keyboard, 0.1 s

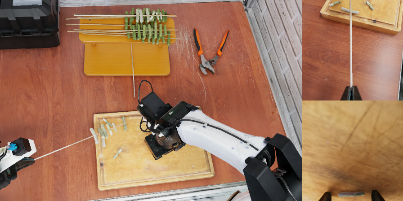R 117 833 220, -1 100 1, 85 0 52, 47. L -239 768 155, 64 71 30, 42 0 -91, 1. Camera 872, 9 91 40, 99 -10 0

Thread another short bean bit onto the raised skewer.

L> x1
